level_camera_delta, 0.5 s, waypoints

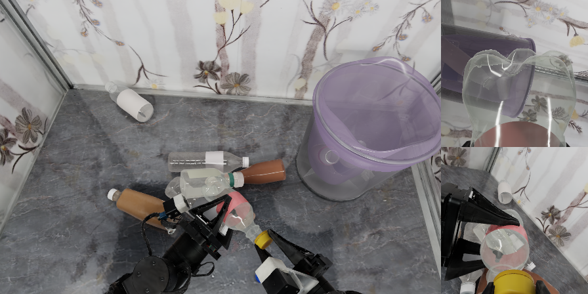R 76 497 90, -59 22 78, 64 -46 62, 29. L 13 546 167, 67 -10 73, -27 -96 12, 57. Camera 751, -1 87 49, 100 1 0

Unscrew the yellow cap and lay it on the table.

R506512493496500497471 L498499502500499499460
